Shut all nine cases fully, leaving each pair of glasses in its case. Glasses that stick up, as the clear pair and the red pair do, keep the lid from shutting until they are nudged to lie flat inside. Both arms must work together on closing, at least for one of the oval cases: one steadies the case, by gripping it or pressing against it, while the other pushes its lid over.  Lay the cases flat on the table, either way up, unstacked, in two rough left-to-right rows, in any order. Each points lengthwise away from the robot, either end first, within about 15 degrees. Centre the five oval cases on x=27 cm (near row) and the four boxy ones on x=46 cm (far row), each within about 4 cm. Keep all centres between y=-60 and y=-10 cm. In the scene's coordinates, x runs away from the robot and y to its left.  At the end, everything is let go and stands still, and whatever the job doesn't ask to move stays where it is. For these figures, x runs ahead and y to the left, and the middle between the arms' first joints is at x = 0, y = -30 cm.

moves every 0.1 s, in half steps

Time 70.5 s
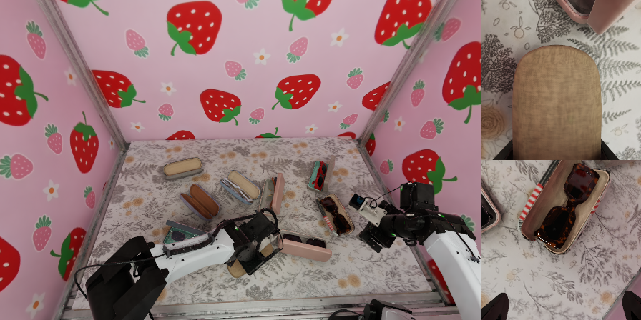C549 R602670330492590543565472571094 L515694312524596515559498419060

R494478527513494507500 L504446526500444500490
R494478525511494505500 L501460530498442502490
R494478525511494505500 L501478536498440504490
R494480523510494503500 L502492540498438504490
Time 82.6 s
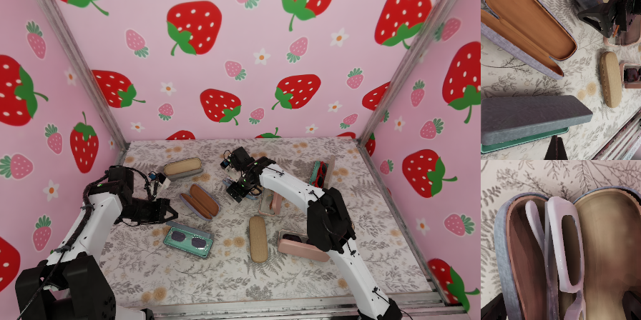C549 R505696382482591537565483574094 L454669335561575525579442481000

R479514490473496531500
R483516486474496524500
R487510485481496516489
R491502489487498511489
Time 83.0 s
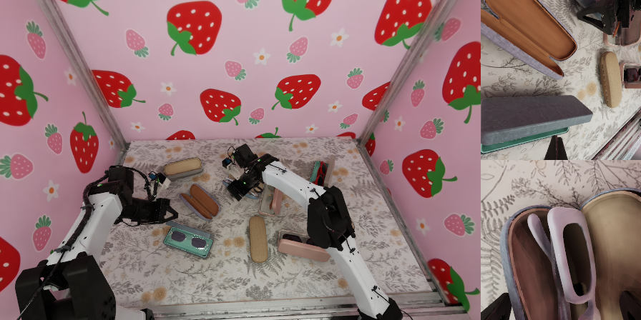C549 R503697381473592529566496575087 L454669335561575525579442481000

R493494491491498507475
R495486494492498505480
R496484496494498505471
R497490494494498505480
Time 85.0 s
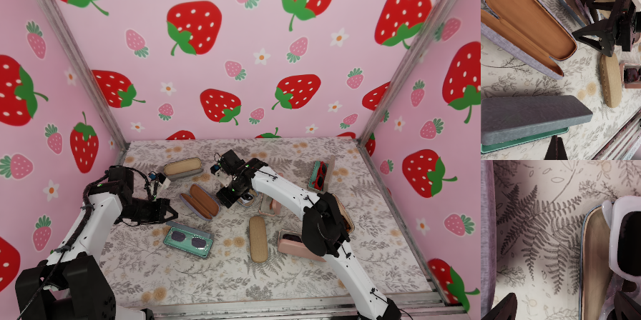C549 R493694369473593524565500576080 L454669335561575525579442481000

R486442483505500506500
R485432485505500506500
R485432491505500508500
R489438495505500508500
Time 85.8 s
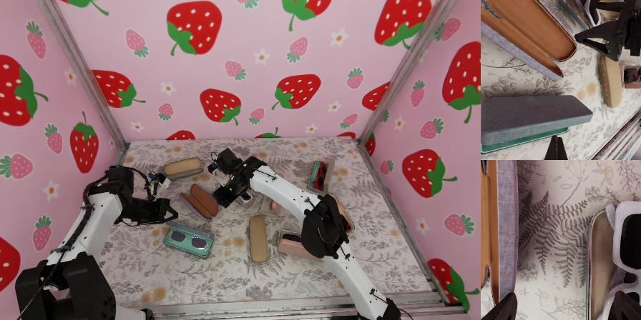C549 R491690367473593525566500575080 L454669335561575525579442481000

R498466496503498506500
R498474496
R498490496
R500506496
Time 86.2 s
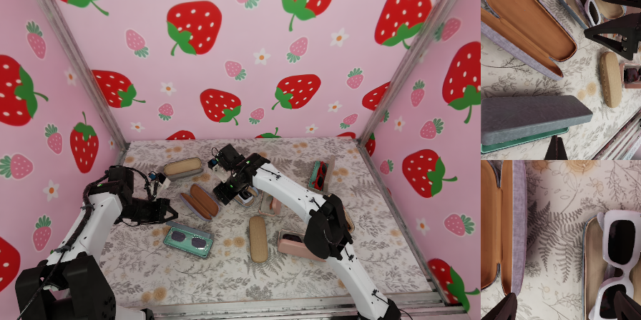C549 R491684368470592527566500575080 L454669335561575525579442481000

R500514496
R500512496
R500512496
R500510498
R500508498
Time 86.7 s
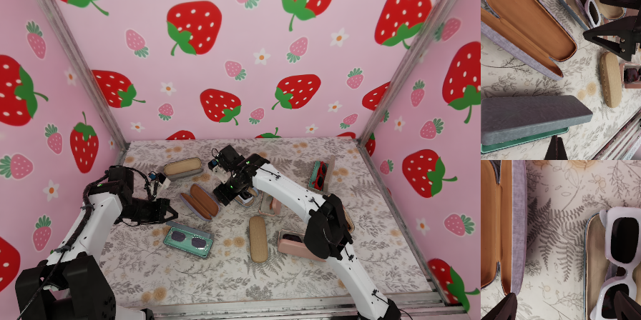C549 R491685367470592526566500575080 L454669335561575525579442481000

R498506500
R498506500
R498506500
R498506500
R500506500
R500506500
R500506502
R500506502
R500504502
R500504502
R506498499498502498500 L503500506498498502500
R514490497496506498500 L505500512498494502500
R533470491492514497500 L511500533494486505500
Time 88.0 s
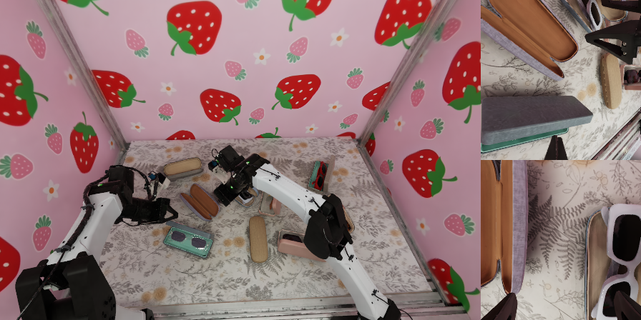C549 R492685366472593525566500575080 L455669335560576525580442484000

R551446487488522497500 L519500551491478507500
R545444492490520499500 L516498547493482507500
R551420491492524501500 L515498551493476507500
R562400492492528501500 L513500557491470509500
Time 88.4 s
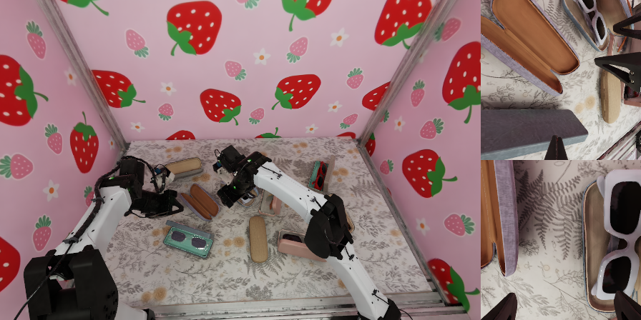C549 R497685363478596519572503570080 L458669342556578526582443494000

R563392490492528503500 L515500559491470509500
R575392485490532501500 L521500570491466509514
R586406476488534499500 L519498579489460511505
R572426477490528499500 L514498565493466509500
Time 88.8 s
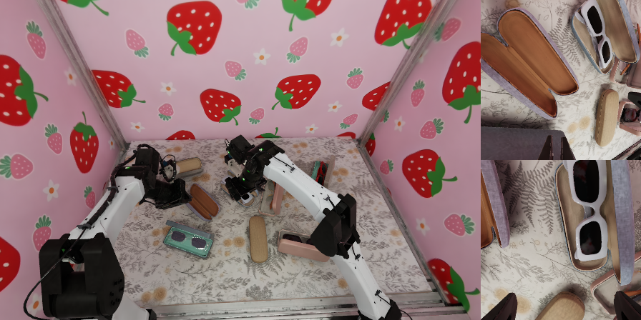C549 R506674362481597517580505559080 L463669351549582528584447509004

R578444475490528499500 L516500569493462509500
R586462472488530497500 L517504571491458511505
R597474467486532495500 L524510586493454511505
R598470475490534497500 L526516590495450511505
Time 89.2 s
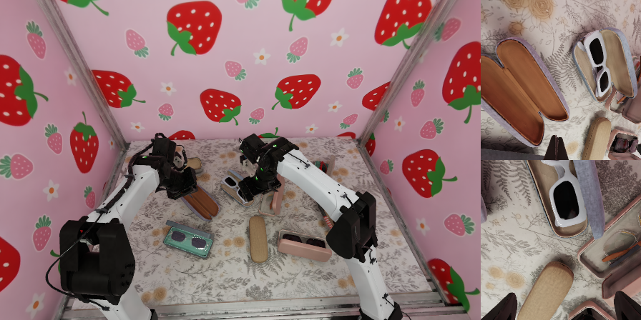C549 R519672357487599510588506548080 L467670362540586532583451526001

R596468477492534497500 L522522588495446511505
R592466477494534497500 L518526589497444510505
R592470475494534497500 L519524593499444510505
R596474473493534495500 L520526591499444508505
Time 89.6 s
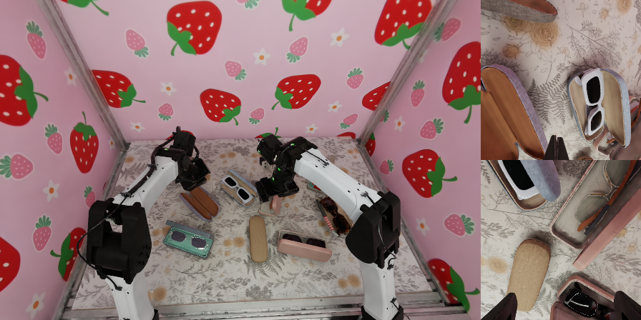C549 R531671354491599506593506535080 L472674373530589535578456544001

R598474473493534493500 L520524589501446508505
R590474474495532492500 L515522577501450508500
R570476478495524494500 L507516556501462508500
R564478476497522494500 L499512538501470508500
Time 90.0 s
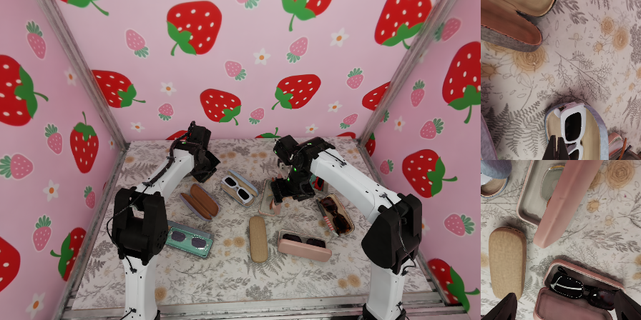C549 R544671350495600502598505520080 L477678386519589541567458561002

R558480479497520492500 L496510524499476508500
R556480479497518492500 L498510520499480506500
R553478483499516492500 L499512516499484506500
R547480484499514494500 L499514510499488506500
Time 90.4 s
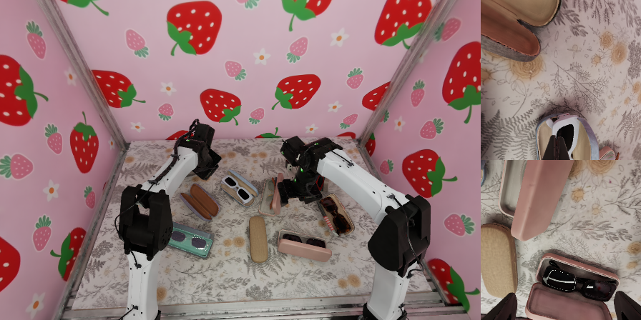C549 R549671349496600500599503514080 L477679389515590542562458567002

R543480484499512494500 L499510506499492506500
R541480484499512494500 L496508504499494506500
R541480484499510494500 L498506504501496506500
R541480482499510492500 L498506502501498506500
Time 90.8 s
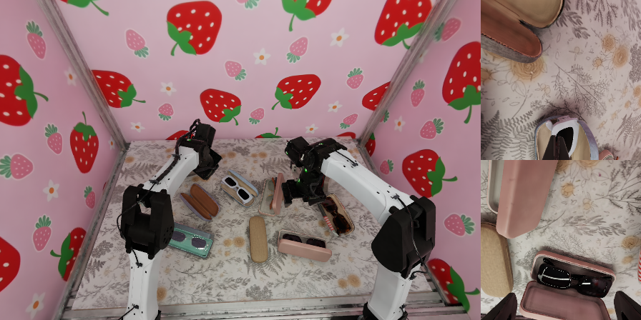C549 R552671348497600499599503510080 L477679390514590541560459568002

R541480482499510492500 L498508502501498506500
R537480485501510494500 L498506502
R533480487501508494500 L498506502
R527480487501506494500
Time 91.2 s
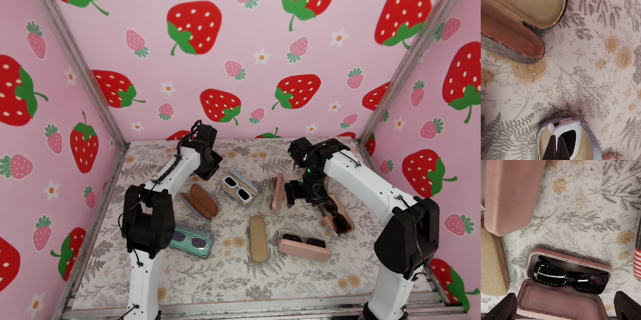C549 R554671347498600498600502508080 L477680390511590541561461569002

R523480490501506494500
R523480490502506496500
R523480490502506496500
R519482492502504496500
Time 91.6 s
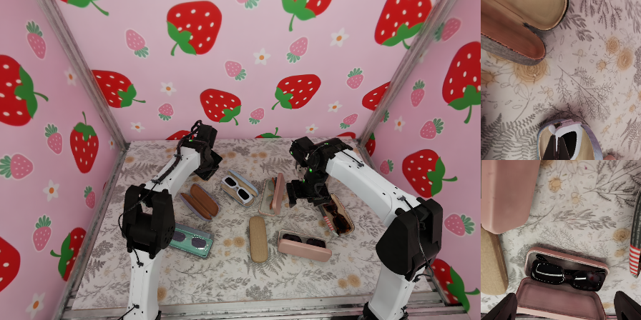C549 R556669347499600499600501507080 L477680390511590541561461569002

R513488493
R506498495
hold
hold
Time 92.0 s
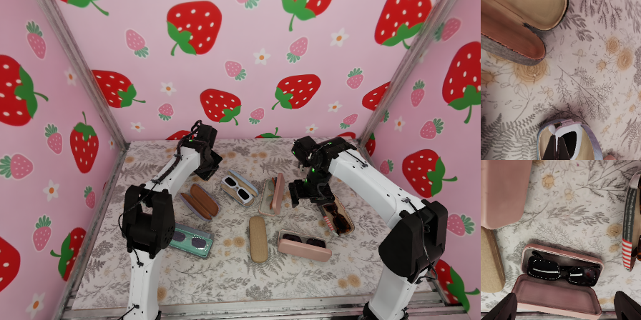C549 R557668346501600499600500506080 L477680390511590542561461569002

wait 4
R495502507502498502500 L504504502
R489502513504494502500 L507512505
R475502530509486505500 L513530511
R462502548515480507500 L520550516
R444500569521470510500 L528564516
